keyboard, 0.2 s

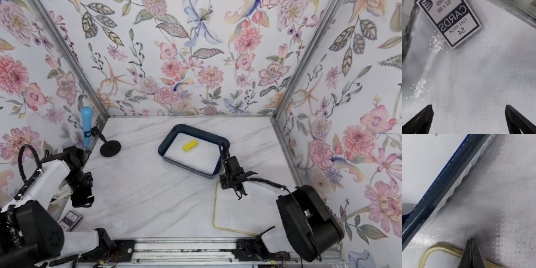R 133 777 354, -9 89 45, 98 -1 21, 0. L -475 700 244, -16 98 -12, -48 3 88, 86. Camera 794, 0 77 64, 100 0 0

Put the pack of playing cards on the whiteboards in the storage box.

L> a32 f12 s25 k2 q13 j2
